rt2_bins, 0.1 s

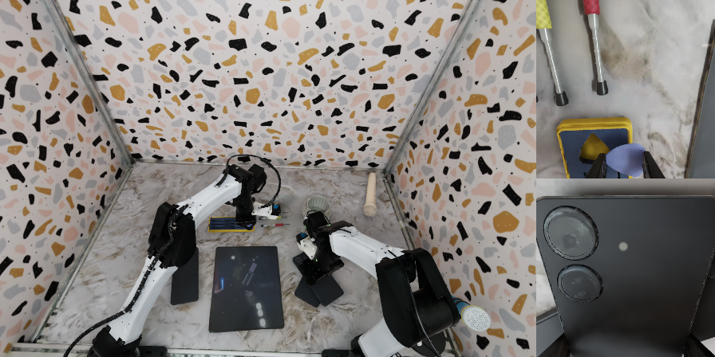R 234 -216 26, 0 0 -100, 51 -86 0, 80. L 404 10 40, -3 -12 -99, -100 -6 4, 28. Camera -99 -40 831, 68 -1 -74, 1 -100 3

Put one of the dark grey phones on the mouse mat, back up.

0 128 128 132 128 128 128 110 119 136 128 129 129 142 202
